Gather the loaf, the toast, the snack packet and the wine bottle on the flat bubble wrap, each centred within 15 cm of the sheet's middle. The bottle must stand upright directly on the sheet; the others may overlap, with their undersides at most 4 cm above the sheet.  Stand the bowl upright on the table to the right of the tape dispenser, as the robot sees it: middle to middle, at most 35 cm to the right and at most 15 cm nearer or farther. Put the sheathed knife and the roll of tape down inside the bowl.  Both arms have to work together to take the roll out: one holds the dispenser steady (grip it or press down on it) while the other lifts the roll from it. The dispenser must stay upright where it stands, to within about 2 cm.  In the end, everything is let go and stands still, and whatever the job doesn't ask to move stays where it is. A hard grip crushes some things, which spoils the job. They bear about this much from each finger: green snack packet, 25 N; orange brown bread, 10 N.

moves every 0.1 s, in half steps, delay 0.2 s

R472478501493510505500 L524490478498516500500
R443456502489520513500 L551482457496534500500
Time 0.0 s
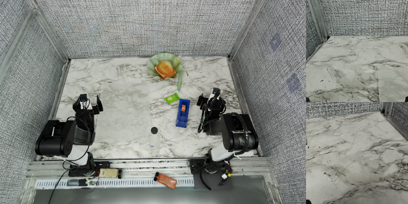C561 R580723384528533590596500470094 L408710378484515597598510515094

R415442503482532520494 L582468432494554501493
R418448499477546524494 L605470421492568503493
R427490484461556524493 L620490412481578506493
R435518469453562521500 L627522407469584507500
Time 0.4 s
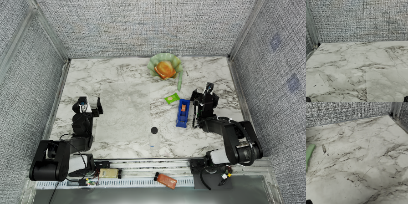C561 R569715386527534590595504470092 L412704372494512599599509505091

R436530463452564519494 L631542405459586510494
R434528459452564517500 L633536404459588510495
R430524454454566517494 L633516400463588508494
R427520452454566517495 L630496393471588507500
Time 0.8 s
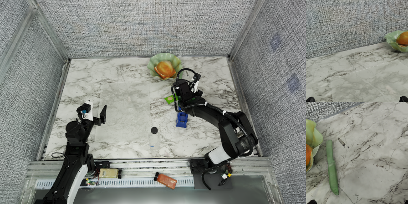C561 R549709389536552578586513451084 L428694359529507595595512470083

R419526447454568517493 L627484389477586506494
R414532442450568517495 L621476386481584504495
R420548439450562515494 L615466386488582503494
R433558434450558513500 L611460387490580503500
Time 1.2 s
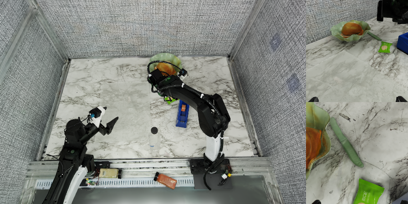C561 R526711391544573553566514426075 L451692343569521569569508428075

R477544431460542502500 L606456393492578503494
R509522439470528495500 L604454396494576501495
R528502447479516490500 L590454407496568500495
R524492464487510491500 L579452418498560498500
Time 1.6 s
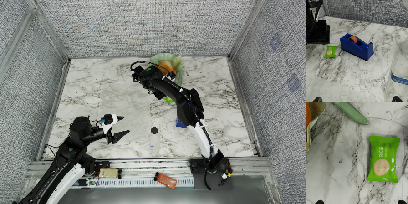C561 R511719389544585529546507412070 L469687326591525532532503405068

R519490474491506491500 L548454449503540494500
R516490480493504491500 L523458474507522493500
R514492481495502491500 L505466488509510491500
R512496485495500491500 L503470492509506493500
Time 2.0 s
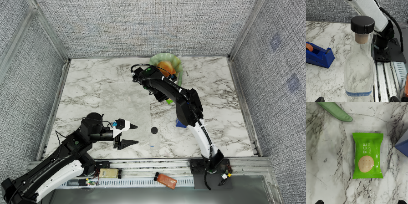C561 R513719386546586523542502409070 L481685315596529503504498400065

R507498491497498494500 L501470492509506493500
R505498494 L501470494509504493500
R502500500 L501474494507504493500
L500484496504502496500
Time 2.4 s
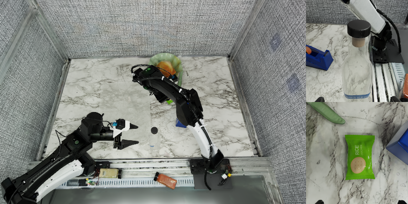C561 R514719384548585520541499409070 L481683314596528502502499400065

L500494498
hold
hold
hold
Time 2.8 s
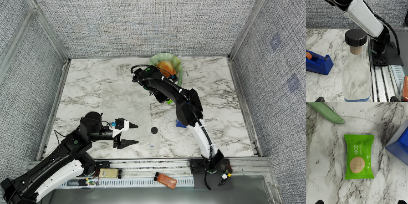C561 R514719384548585520541498409070 L482681314597526501501501400065

hold
hold
hold
hold
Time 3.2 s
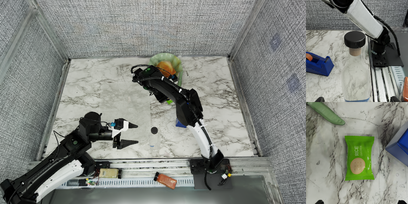C561 R514718384549585521541499409070 L481680313597525501501502400065

hold
hold
hold
R511526507 L522502502
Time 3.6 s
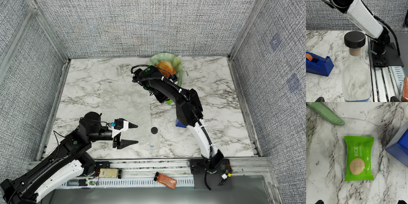C561 R515719384549585521541498409070 L481680313597525501501502400065

R527554513 L544500503
R540574520502502502507 L566498507500500498500
R541570535507502507507 L575490516500494496500
R531546546513502511505 L568484523503490492495
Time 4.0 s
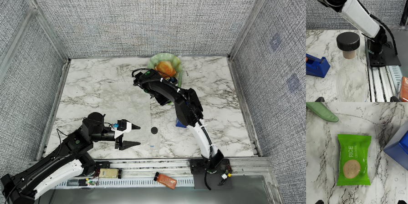C561 R517727382552584518542493410071 L485681312596527497497501400065

R519530546515500512500 L562476525505488490495
R512518541515500512500 L554474526505488490494
R512518536513500509500 L550472521505488490494
R509508527509500509495 L536476518503490492494
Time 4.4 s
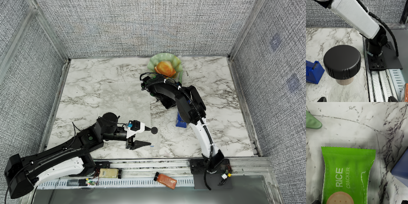C561 R524738385553584516541492409077 L495684312595529496496500400061

R504500521507500509495 L522484516501490492494
R504502517505502507494 L510486515501492494494
R505502511503502506494 L509490513499494494494
R505502509501502506494 L507492509498494496494
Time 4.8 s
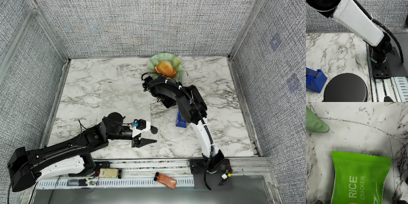C561 R525741388551584521543497410073 L501682313596528498497502400053

R508502505500502504494 L507494509498494496494
R508502503500504504494 L505494509498494498494
R508500501498504504494 L505494507498496498494
R510500501498504504494 L503496506498496498494
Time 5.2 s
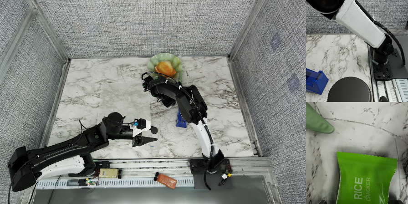C561 R524741389550584523543499410064 L502681314596526499499502400043

R508500501498504504494 L504496504500498498494
R502500498498502504494 L502496502500498498494
R498500496498500504494 L500500500500500500494
R496500496498500502494 L500500498500500500494
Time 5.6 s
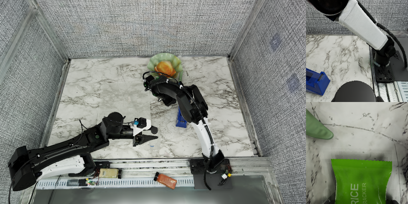C561 R526741390550584522542499409055 L502681315597526501501502400035

R496500496498500502494 L500502498500502500494
R496500498498500502494 L500502498500502500495
R496500498498500502494 L500502498500502500495
R496500498498500502495 L500502498500502500507
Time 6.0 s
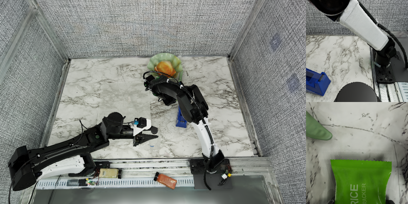C561 R526741390549584522542499409049 L502680315597525502501502400032

R496500498498500502495
R496500498498500502507
R496500498
L498466498
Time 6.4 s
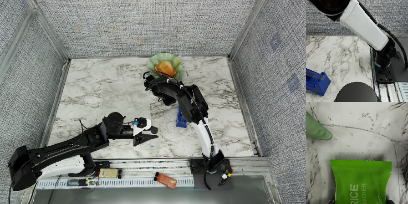C561 R526741390549584522542499409049 L502680315597525502501502400032

L498432498
L498386496
L500342496505502492500
L496310502510500485500
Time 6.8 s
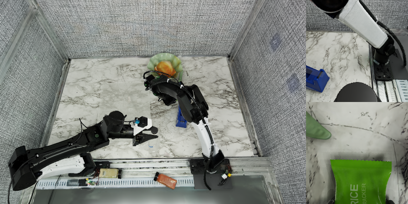C561 R526741389549585521541499409049 L502680315595530501501498400032

L491306505510496485500
L456356532507480489500
L425408562505462492500
L398460590504448496500
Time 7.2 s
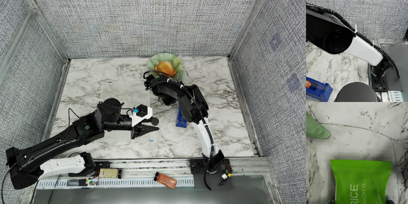C561 R526741389548585520541498409049 L502655316596528501502500400032

L385476594505440494500
R502466500 L384472592509440491500
R502430500 L386472592513440489500
R481400490504486498500 L389474595513440489500
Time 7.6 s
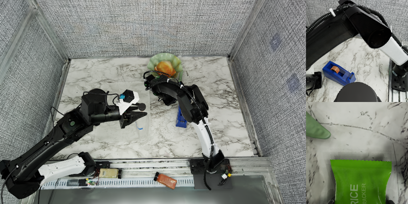C561 R526741389548585520541498409049 L488653330591532525527498404032

R462380480508470499500 L391476595513440489500
R434400457508448499500 L391474595515440490500
R409428444508432499500 L390468593517440492500
R400462435506424497500 L390462593521440492500
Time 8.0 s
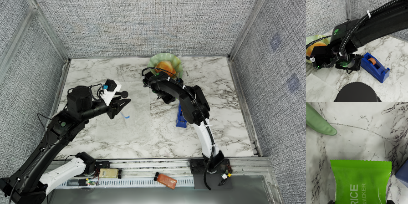C561 R522731386546586522548497412049 L470656346578534553557498418032

R396484441508420497500 L389458597523440492500
R393486448510420499500 L391460601525440493500
R388478452512420503500 L390460607525438495500
R384470455513420507500 L388456607527438495500
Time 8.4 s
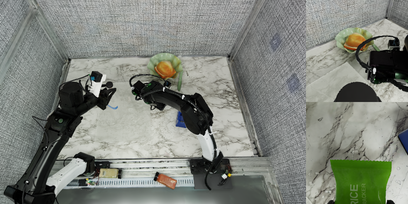C561 R508726373535586536578494437049 L452659361557536574580498440032

R382470453513420509500 L386448606528436497500
R381472449513418509500 L389440597530438497500
R379472447513418509500 L396434589532442497500
R377474445513418509500 L427420559534458498500
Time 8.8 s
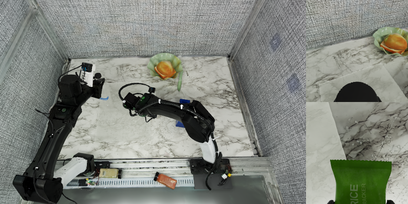C561 R492725361517587546597494475049 L436664377531540586594499466032

R375472444511418509500 L454406533539474496500
R383486449511424511500 L476394516539486496500
R392500454511430511500 L485392510539490496500
R420524475511452511500 L487398509537492496500
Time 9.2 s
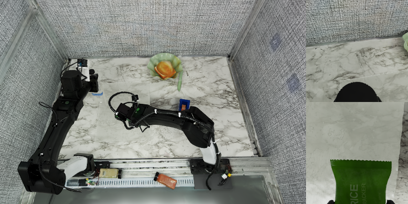C561 R476725350497588548599494516049 L426669385515542590599501483032

R447546492509472511500 L487400507536492498500
R465554504509486509500 L489404507534494498500
R473556509509494509500 L492420503530496497500
R475546511509498511500 L494440501522498498500
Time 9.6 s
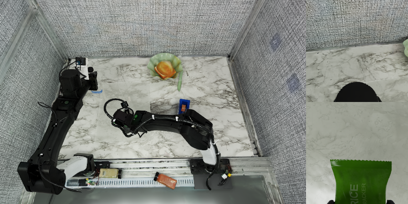C561 R468729344484587546592496539049 L426664386514537592599501485032

R472538513509500511500 L498466502514498499500
R472522513509500511500 L502490502
R477512512509500511500 L502504502
R481504510507500509500 L504508502
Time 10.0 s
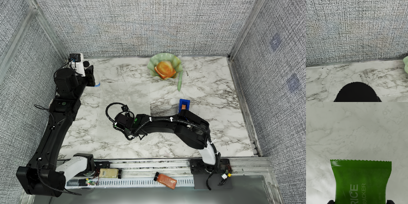C561 R468736344483587546591496541049 L424655386512526596599502487032

R483502508507500509500 L504510500
R483500508507500509500 L504510500
R483500510507500509500 L502510500
R485500508507500507500 L502510502
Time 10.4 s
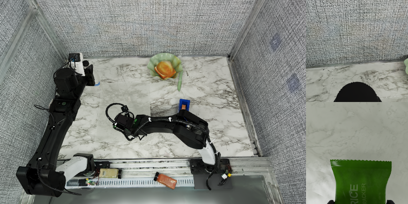C561 R467737345482587546591497541049 L424654386511525596599502488032

R489500507506500505500 L502510500
R495502506 L500510500
L502510502
L502510502
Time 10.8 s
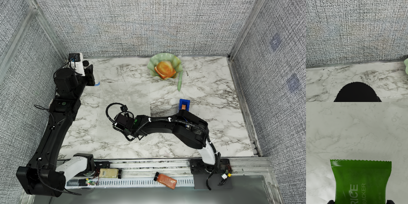C561 R465737345479586547591499542049 L424654386511525596599502488032

L502508500
L500508500
L500508502
R502500500500500498521 L500532502
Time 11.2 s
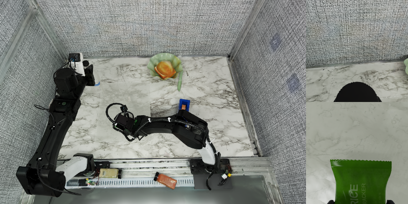C561 R465738346479585549591499541049 L424654386512525596599502488032

R500500500500500500521 L500556502
R500500500500500500513 L500576500
L500572498
R504464500 L500552498
